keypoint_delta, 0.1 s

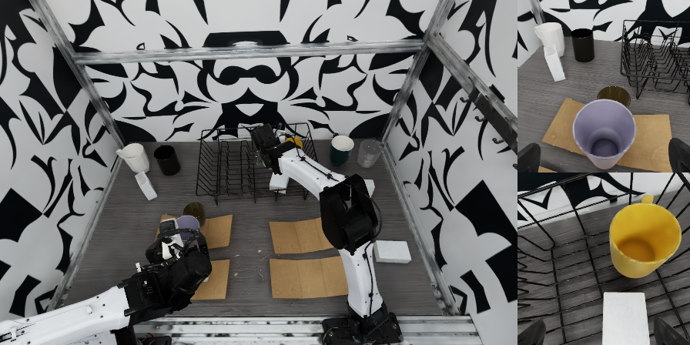R 36 713 636, 9 72 69, 98 7 -20, 83. L -231 675 321, -21 34 92, 98 1 22, 95. Camera 868, -2 78 62, 100 3 0

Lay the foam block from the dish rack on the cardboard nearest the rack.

R504523496519514491509502485 L500500500500501500500500500
